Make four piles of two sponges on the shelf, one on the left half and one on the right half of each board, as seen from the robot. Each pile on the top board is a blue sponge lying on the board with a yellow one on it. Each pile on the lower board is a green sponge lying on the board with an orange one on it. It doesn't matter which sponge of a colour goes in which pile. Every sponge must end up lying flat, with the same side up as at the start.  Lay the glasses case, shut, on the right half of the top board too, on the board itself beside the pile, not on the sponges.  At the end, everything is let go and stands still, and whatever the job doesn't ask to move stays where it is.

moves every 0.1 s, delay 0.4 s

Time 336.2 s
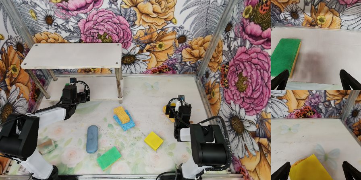C550 R564696389510534594600496491095 L420688403491548587599499511093

L524507475497489501500
L525507475497489501500
L524506476497489501500
L524504478498488502500
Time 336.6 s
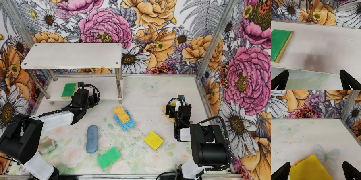C550 R564696389510534594600496491095 L431690397487549586599498516093

L525501479499488502500
L525499479499487502500
L524500478498487502500
L523501477498488503500
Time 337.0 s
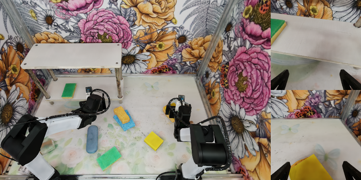C550 R564696389510534594600496491095 L443693390483551585598497521093

L522503475498489504500
L521505474498489505500
L520505474498490505500
L520503475498490506500
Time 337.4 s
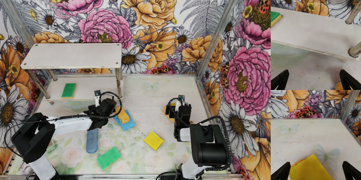C550 R564696389510534594600496491095 L456693385479551583596495528093

L519502474498490506500
L518501475498489507500
L515501474499488508500
L509500476499487509500
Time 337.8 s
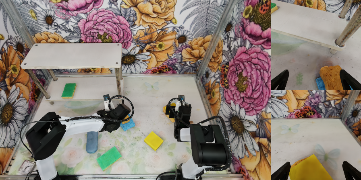C550 R564696389510534594600496491095 L468695378475552582594493533093

L504499477499486510500
L499497479499487511500
L496495480499487511500
L492495481499489512500
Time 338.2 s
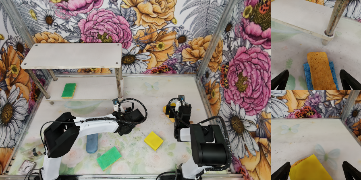C550 R564696389510534594600496491095 L480696373470554579591491540093

L491495483499490513500
L487494486499493513500
L487495488499494513500
L487495488498495513500
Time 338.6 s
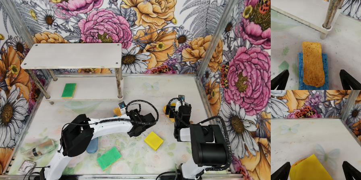C550 R564696389510534594600496491095 L487698370463555575585489551093

L489494490498496513500
L488497491498498513500
L485499492498498513500
L485500494498498513500
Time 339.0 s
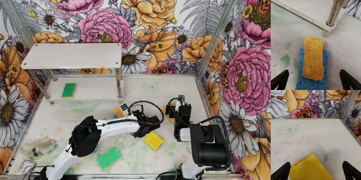C550 R564696389510534594600496491095 L488699368457555572582489557093

L487500495498499512500
L487497495497500512500
L486494494497500512500
L487492494497501512500
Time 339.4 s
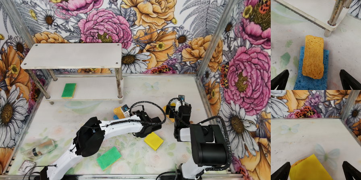C550 R564696389510534594600496491095 L489700368454554570579489560093

L487493494497501512500
L487493494497501512500
L486493495497501512500
L487494495498501511500
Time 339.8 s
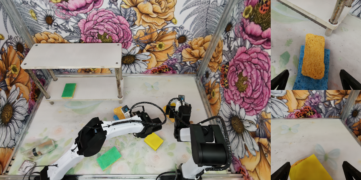C550 R564696389510534594600496491095 L489702368453554570579489561093

L488494495498501510500
L490495496498501509500
L492496497498500507500
L495498497499500505500
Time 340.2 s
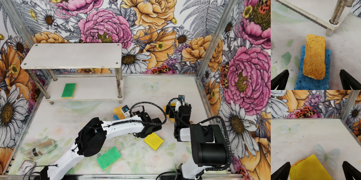C550 R564696389510534594600496491095 L488701368452553569579492561093

L498498498
L499499499
hold
hold
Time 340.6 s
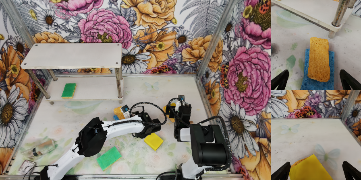C550 R564696389510534594600496491095 L486700367448551569579498561093

hold
L502491508502500495500
L503483516504501491500
L501478526505501491500
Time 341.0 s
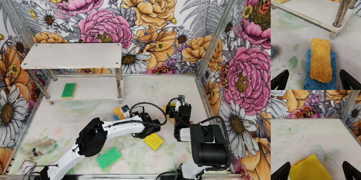C550 R564696389510534594600496491095 L485700367448550569579500561093

L498473532506502491500
L493479533504501494500
L492489530503502497500
L495502521501502499500
L497512513500503500500
L500507508
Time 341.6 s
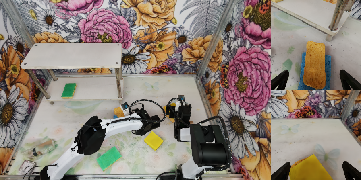C550 R564696389510534594600496491095 L485698373450551570580494560093

L500509506
L499509506501501499500
L498508506
L497509505
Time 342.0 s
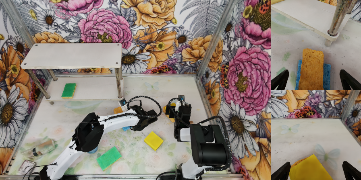C550 R564696389510534594600496491095 L483702377450550571581496559093

L496511504500500500500
L496512504
L496510504500500501500
L496512504
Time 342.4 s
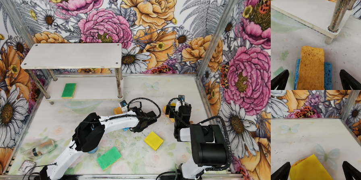C550 R564696389510534594600496491095 L484704377451550571581496558093

L495514503499500502500
L495514503
L495510503
L496507504
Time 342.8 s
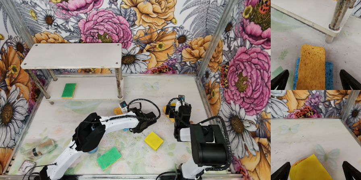C550 R564696389510534594600496491095 L483706377451550571581496558093

L497505504
L497505504
L497505504
L497504504
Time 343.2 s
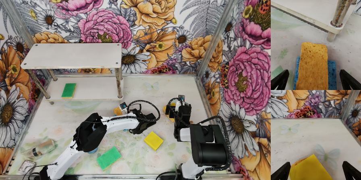C550 R564696389510534594600496491095 L483708377450550571581498558093

L498502503
hold
hold
hold
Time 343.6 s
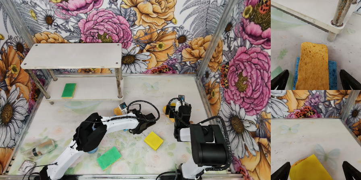C550 R564696389510534594600496491095 L482709377450550571581498559093

hold
L500500499500500500460
L500500499500500500460
L500500499500500500460
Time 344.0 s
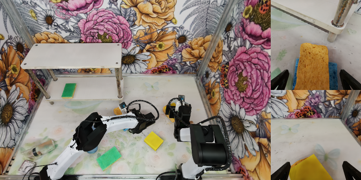C550 R564696389510534594600496491095 L482709378450550571581498559093

L500499500500500500478
L501499499500500500487
L501499499500500500494
L501499499500500500494
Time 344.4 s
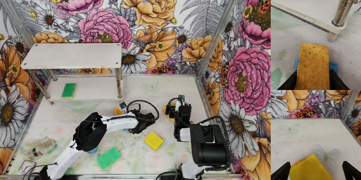C550 R564696389510534594600496491095 L482709378450550571581498558050

L500499500500500500494
R497495499502500500500 L500486501501500499504
R494489497503500500500 L499472501502500497500
R488487493504499500500 L500460506505501493500
R482485490504498500500 L501448512509502488500
R478490486502497501500 L494443518511504486500
R478494485500497501500 L487445523513505485500
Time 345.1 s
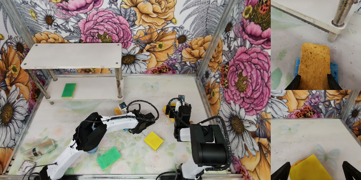C550 R564695389510534594600496491095 L482709378450550571581498558039

R479499483498497501500 L478455523511506489500
R479502483497496501500 L476462523510507493500
R480504483497496501500 L476465522509508495500
R480506483497496501500 L477465521508509496500
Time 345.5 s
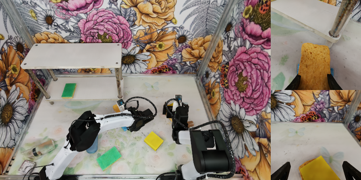C550 R557690386505528596600496496095 L478699380455550574582490556039

R479506483497497501500 L477464521508510496500
R479506483497497501500 L477464521507510496500
R480506483497497501500 L478467521506511496500
R481506483497497501500 L478469521506512496500
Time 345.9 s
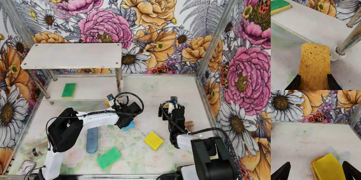C550 R550689382499529596600496502095 L467694384458547577584489552039

R481507484497497501500 L478472521505513497500
R481506484497496501500 L478473522505513497500
R481506484497497501500 L479473523505514497500
R481506483497497500500 L480474523505515497500
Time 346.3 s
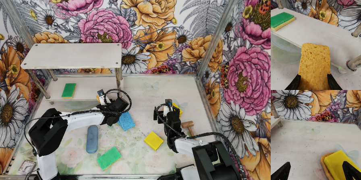C550 R541689377492529595600497509095 L453689388460544581588492548039

R481506483497496500500 L480474523506515497500
R482507483497497500500 L480472523506516496500
R482508483496497500500 L480471524507516496500
R480508483496497500500 L480470524507517496500
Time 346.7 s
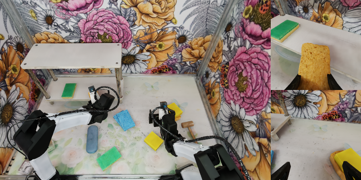C550 R534689374486530594599498515095 L441688391463545581590497543039

R481511483495497499500 L482473525507517496500
R482513484495497499500 L483476525507518497500
R482513485495497498500 L484479526506518497500
R482512485495497498500 L484480526506518497500
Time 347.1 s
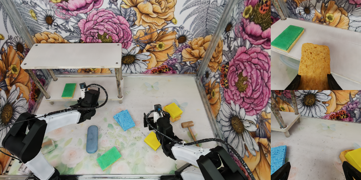C550 R525690368478531592597499524095 L426688396467548582593502536039

R481511486496497498500 L484478527508517496500
R481509487496497499500 L485476528509517496500
R481506489497498499500 L486474529510517496500
R481503490498498500500 L487472530510517497500
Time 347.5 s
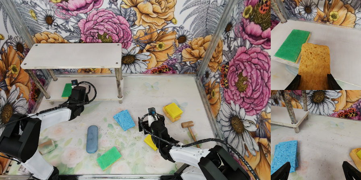C550 R517691363472534590595499530095 L414690400473552581596505529039

R481501492499498500500 L488466532512517497500
R482499493499498500500 L489462534514517497500
R481497493500498501500 L489462533514516497500
R479496493500498502500 L490464533514516498500
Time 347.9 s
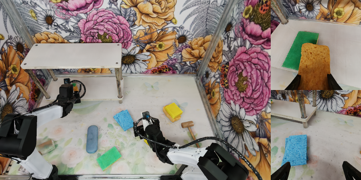C550 R510694358467537587593498537095 L403692403480556580598504522039

R479497494500498502500 L493467534515515499500
R479496497501498503500 L497470534516514499500
R483497501501499503500 L503476529516512499500
R486498503502500503500 L507477525516510499500
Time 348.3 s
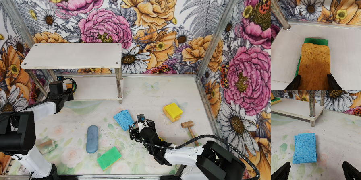C550 R503695354462538584591499542095 L394691409486556582599502515039

R490496504502501503500 L509472522516509500500
R492495504502501503500 L509474519515508500500
R494494505502501503500 L508477516513507499500
R495495505501501503500 L508480514512506499500
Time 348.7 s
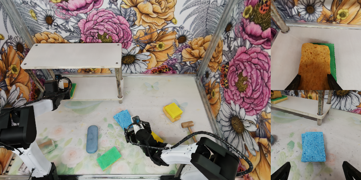C550 R499696353459539582589499545095 L391694412491556582599501510039

R495497505 L508481513512506499500
R495498505 L508483512511506499500
R495499505501501502500 L508486510510506499500
R495500505 L508489509509506499500
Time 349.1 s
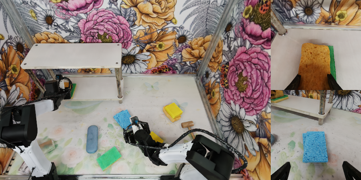C550 R497698353459539582589499545095 L392695414492554584600502508039

R495497504 L508489509509506499500
R496496504 L508488509508506499500
R496494504 L508488508508506498500
R497494504 L509488507507506498500
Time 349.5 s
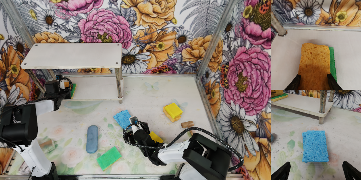C550 R497699353459540582589498545095 L392695415492553585600502508039

R497495503 L509488507507506498500
R497496503 L508488507507506498500
R497496503 L508488507507506499500
R498497502 L506488506506505499500
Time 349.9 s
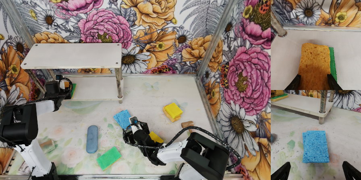C550 R497699353459539582589499545095 L392695415492552585600502508039

R499498501 L504488505505503500500
L502490504504501500500
L499491503504500500500
L498493503
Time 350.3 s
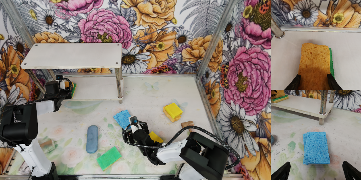C550 R496699354458538582589499545095 L393695415496550586600500505039

L498495502
L498497501
L498498500
L498499500
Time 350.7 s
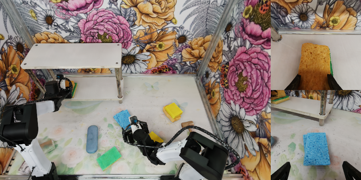C550 R496698354459538583589500545095 L394693417498547588600499502039

L498499499
hold
hold
hold
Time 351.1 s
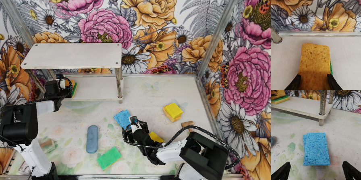C550 R496698354459538583590500545095 L394693417498546589600499502039

R495498511 L499499500500499500540
R489497521 L500499500500499500540
R484497528500499501500 L500499500500499500540
R484499528501498501500 L500499500500500500517
R486504520501497501500 L501499500500500500509
R488506514502496501500
R491509507502496501500
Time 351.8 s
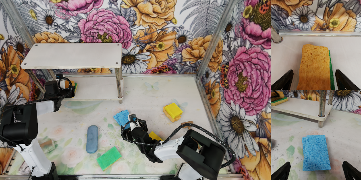C550 R494698358460538584590500543095 L394693417498546589600499503081

R493511505502496501500
R495512503502497501500
R496513502502497501500
R498512500
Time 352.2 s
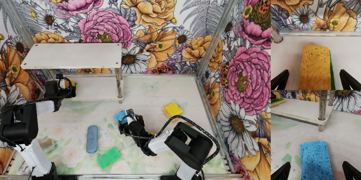C550 R490700365460537584591501542095 L394693417498546589600500503093

R499512499501497500500
R500512498
R502513497500498498500
R502512497
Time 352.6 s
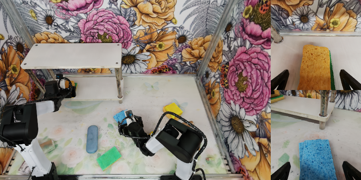C550 R489706367459537584590501543095 L394693417498546589600500503093

R503511496499498498500
R503511496499498498500
R504512495498498497500
R504514495498498496500
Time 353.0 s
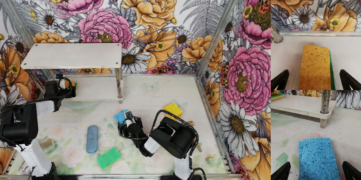C550 R488708367459536584590502543095 L394693417498546589600500503093

R505515495498498496500
R504513495498498497500
R504510495498498497500
R504506496499498498500
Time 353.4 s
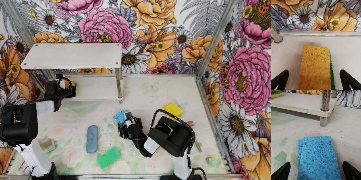C550 R488710367459537584590502543095 L394693417498546589600500503093

R504505496
R503505496
R504506495499498498500
R504506496499498498500
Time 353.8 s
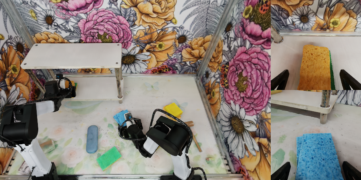C550 R489712367460538583590501543095 L394693417498546589600500503093

R503505497
R501502498
R499501499
hold
hold
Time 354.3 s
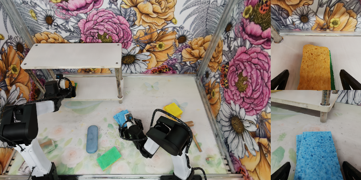C550 R490713366459539582590500544095 L394693417498546589600500503093

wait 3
R500500500500500500460
R500500500500500500460
R500500500500500500476
R500500500500500500488
